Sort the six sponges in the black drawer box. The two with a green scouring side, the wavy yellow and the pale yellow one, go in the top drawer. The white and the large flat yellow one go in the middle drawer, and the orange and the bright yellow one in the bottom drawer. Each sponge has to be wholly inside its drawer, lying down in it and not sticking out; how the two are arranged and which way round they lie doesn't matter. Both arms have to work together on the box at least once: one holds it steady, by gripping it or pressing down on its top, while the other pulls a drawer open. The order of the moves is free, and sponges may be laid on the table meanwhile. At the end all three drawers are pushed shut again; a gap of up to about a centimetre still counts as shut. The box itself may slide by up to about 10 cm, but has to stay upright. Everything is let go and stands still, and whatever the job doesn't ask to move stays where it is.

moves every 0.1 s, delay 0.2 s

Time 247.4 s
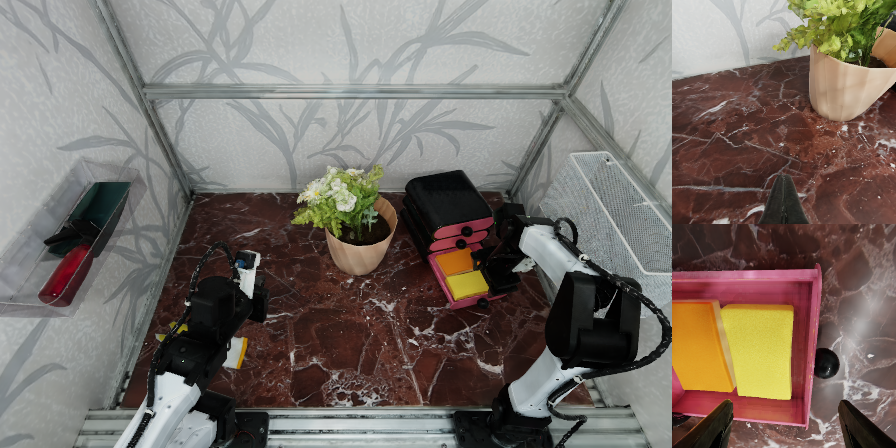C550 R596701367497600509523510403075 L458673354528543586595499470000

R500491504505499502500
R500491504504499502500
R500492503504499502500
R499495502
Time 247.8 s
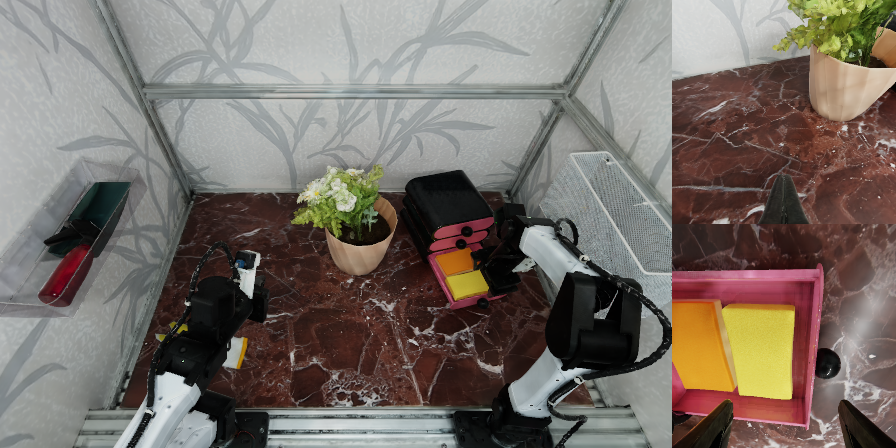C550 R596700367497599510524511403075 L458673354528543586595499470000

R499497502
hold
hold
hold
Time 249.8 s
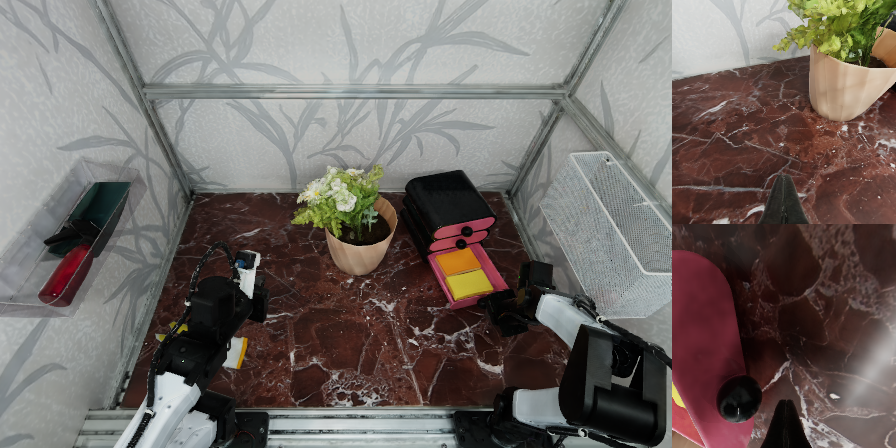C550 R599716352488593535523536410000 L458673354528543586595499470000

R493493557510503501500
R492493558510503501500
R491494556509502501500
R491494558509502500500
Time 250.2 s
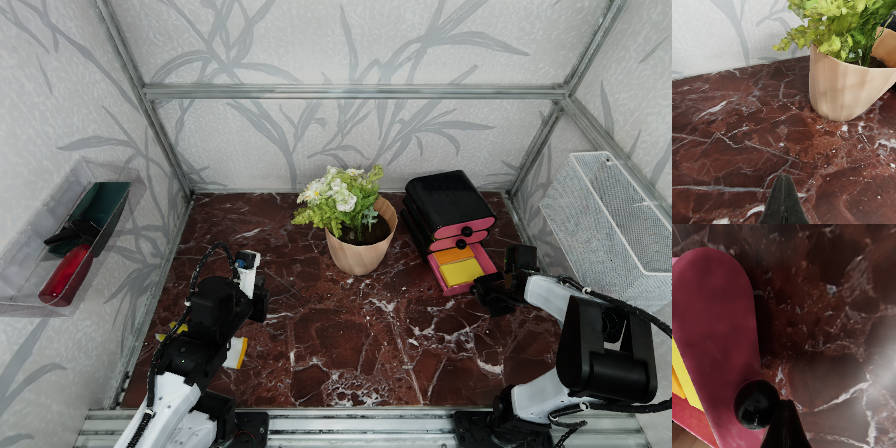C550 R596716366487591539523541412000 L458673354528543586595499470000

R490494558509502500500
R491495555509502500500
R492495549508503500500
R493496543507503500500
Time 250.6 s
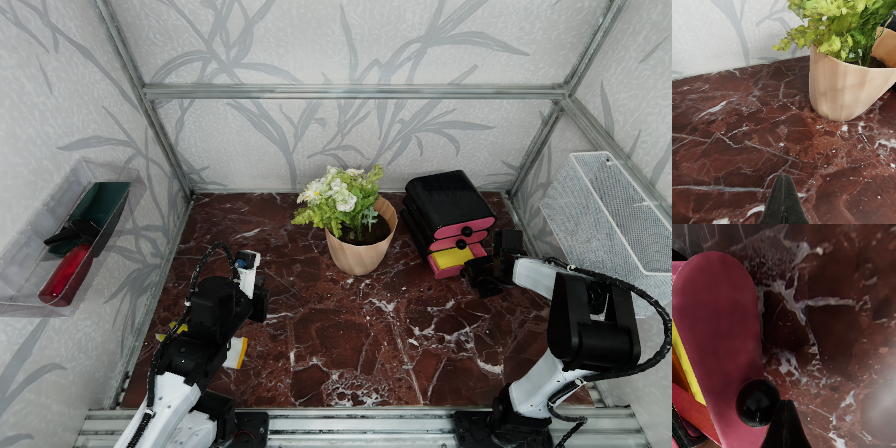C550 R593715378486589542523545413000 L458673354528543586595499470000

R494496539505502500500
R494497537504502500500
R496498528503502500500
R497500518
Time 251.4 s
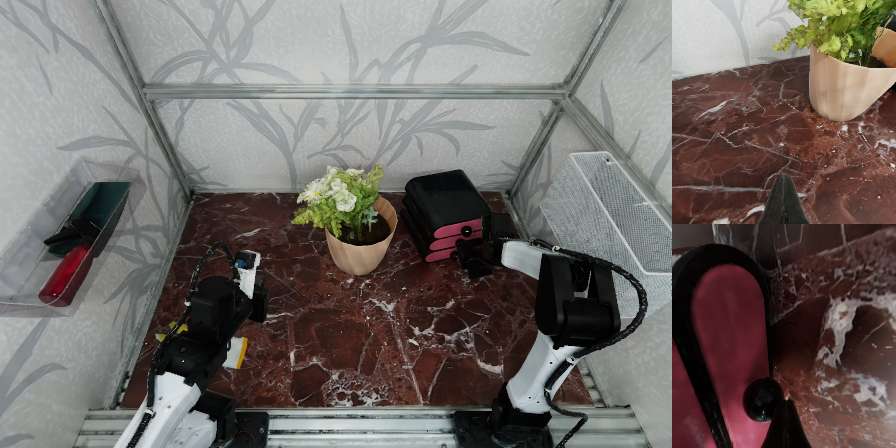C550 R590714392485587547521549416000 L458673354528543586595499470000

R511475466499500498500
R511473463495499498500
R510474458491499497500
R509477453487499497500
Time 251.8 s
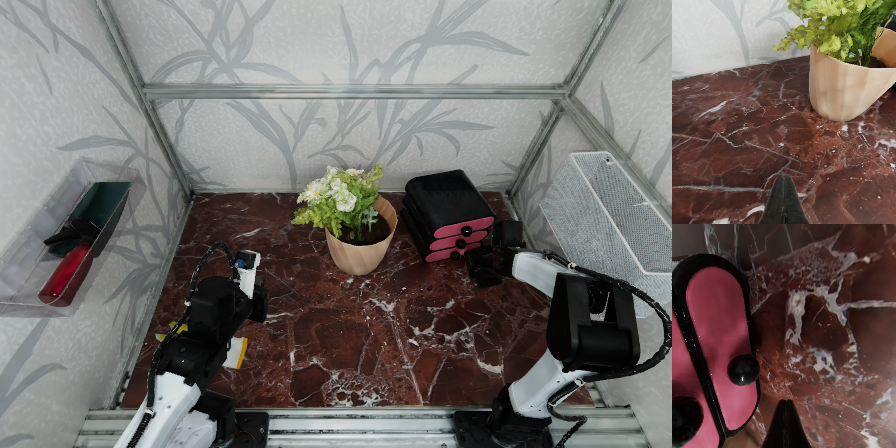C550 R593710384487587548520550416000 L458673354528543586595499470000

R505488464489499498500
R503496478491499499500
R502500491495499499500
R502499498
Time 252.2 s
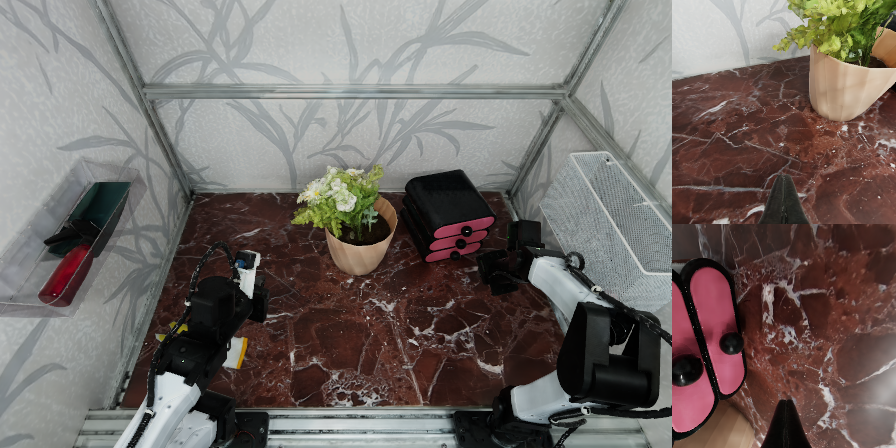C550 R595701372488590543521544413000 L458673354528543586595499470000

R503498502
R503497503
R503497504
R502498503
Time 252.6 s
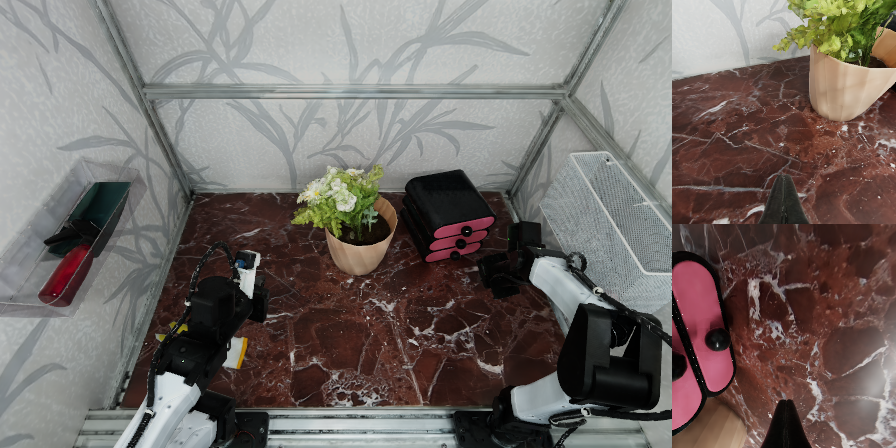C550 R595701369488592538522540411000 L458673354528543586595499470000

R501500502
R501502501
R500502500
R500502500
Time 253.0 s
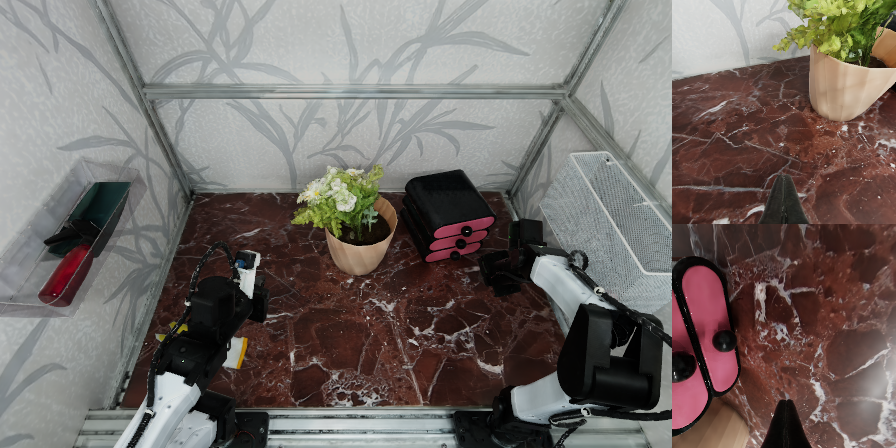C550 R596700370488591539522541412000 L458673354528543586595499470000

hold
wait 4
R496494492497500499540
R492488484494500498540
R488483477491500498540
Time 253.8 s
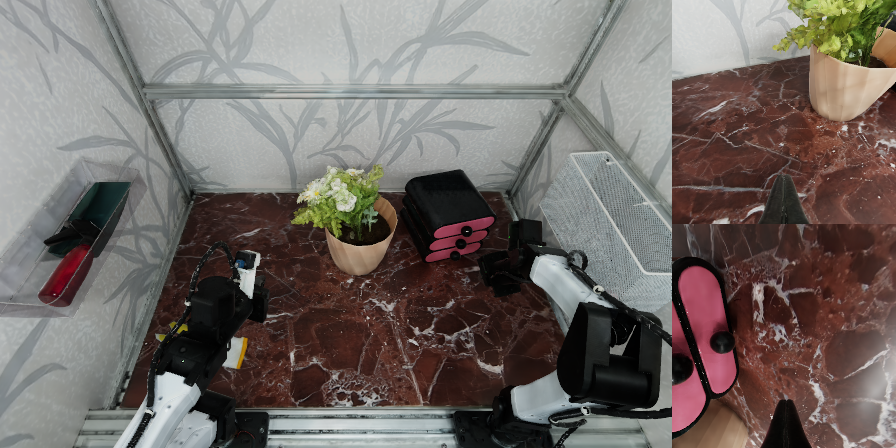C550 R596701370489592538522540411007 L458673354528543586595499470000

R486479473490501497521
R486477470490501497513
R487477467489502497500
R491485473491502498500
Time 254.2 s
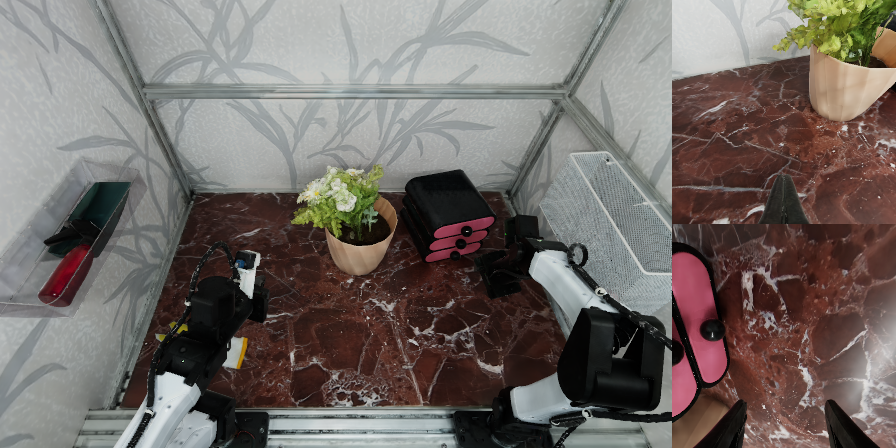C550 R594698366490594532524533409056 L458673354528543586595499470000

R495491480494503499500
R499497487496503500500
R499497491
R499496494
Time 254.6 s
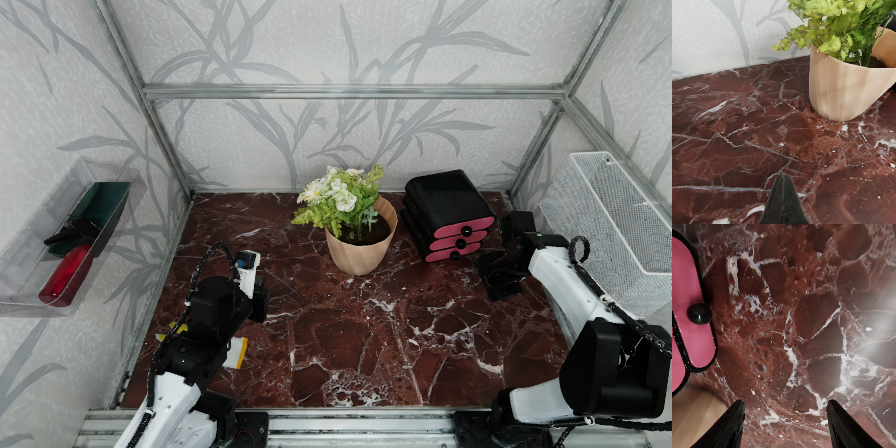C550 R591693360492597524525525406058 L458673354528543586595499470000

R499496496
R499496497
R499497498
R499498499
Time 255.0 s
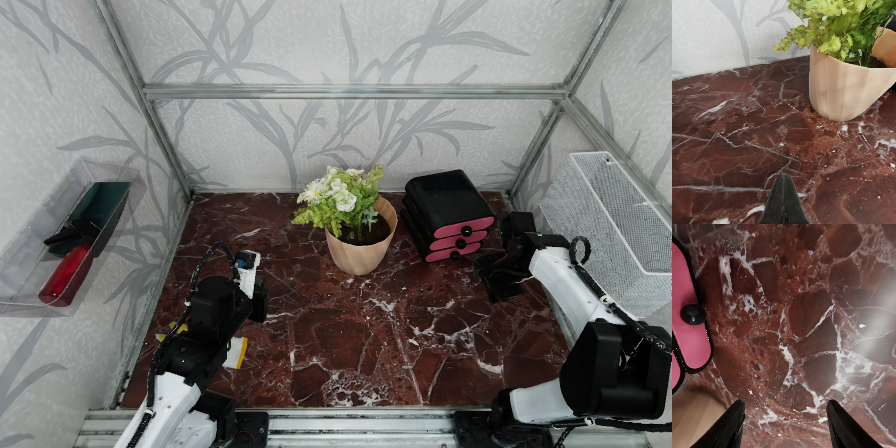C550 R591692359493597522523524406058 L458673354528543586595499470000

hold
hold
hold
hold
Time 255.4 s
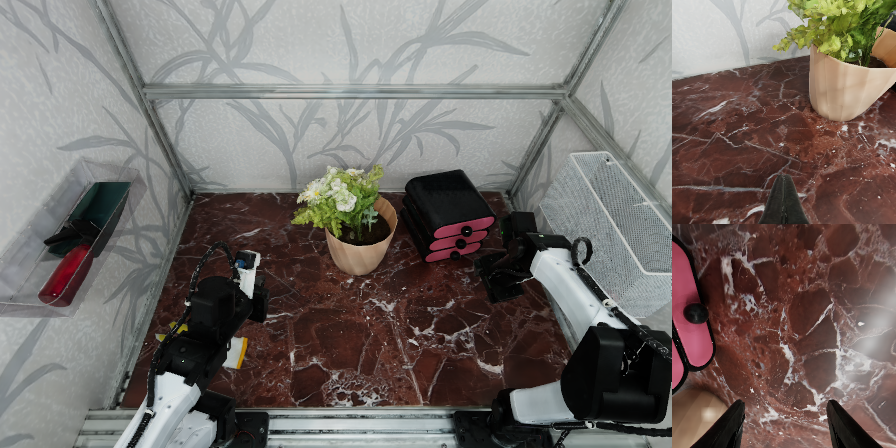C550 R590691358493597523523524406058 L458673354528543586595499470000

hold
hold
hold
hold
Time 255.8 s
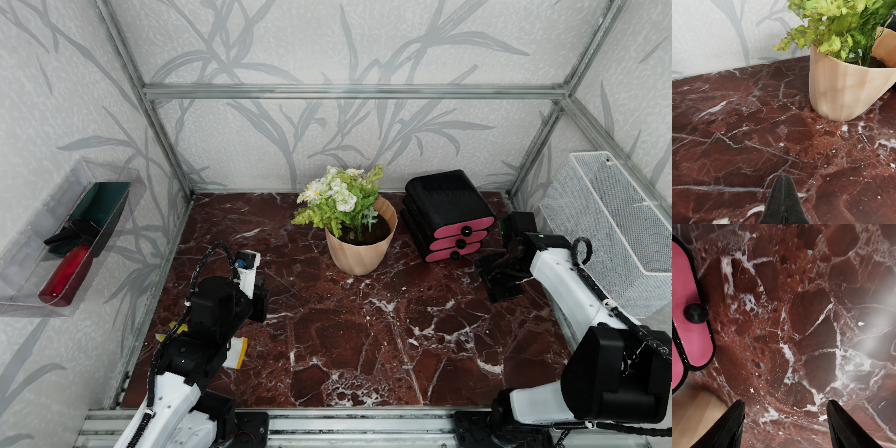C550 R590691358493597523523524406058 L458673354528543586595499470000

hold
hold
hold
hold
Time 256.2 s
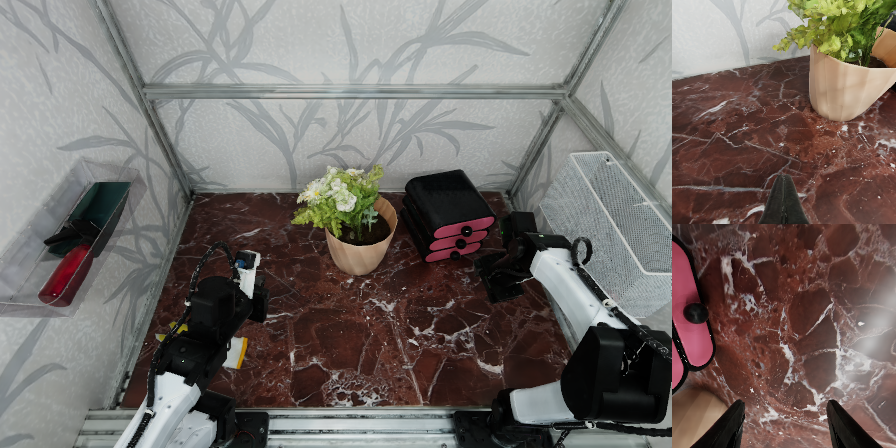C550 R590691358493597523523524406058 L458673354528543586595499470000

hold
hold
hold
hold
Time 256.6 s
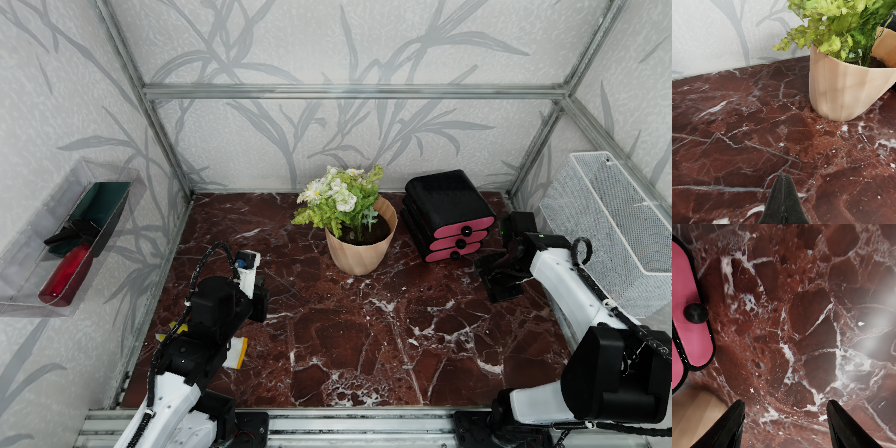C550 R590691358493597523523524406058 L458673354528543586595499470000

done
